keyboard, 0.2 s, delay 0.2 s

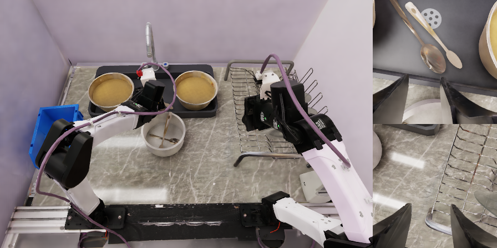R 219 582 382, -23 65 73, 96 1 29, 50. L -122 725 548, -12 53 84, 98 -8 20, 39. Camera 860, 2 86 52, 100 -2 0

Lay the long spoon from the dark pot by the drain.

L> d11 s19 i1 e5 j1
